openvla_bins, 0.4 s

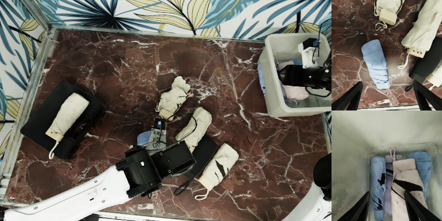R 431 -126 751, -16 -22 96, 99 1 17, 64. L -26 135 636, 4 0 100, 99 13 -4, 93. Camera 764, 0 -32 -95

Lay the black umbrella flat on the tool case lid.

137 139 83 130 141 122 177 149 133 123 129 140 164 254
